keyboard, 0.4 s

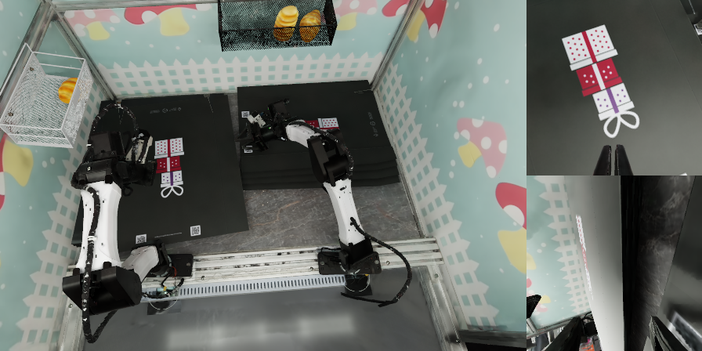R -68 911 607, -92 38 -13, 38 92 3, 55. L -331 767 411, 12 85 51, 98 -1 -21, 0. Camera 965, 1 89 46, 100 -1 0

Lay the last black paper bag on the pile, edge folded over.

R> a17 w2 q2
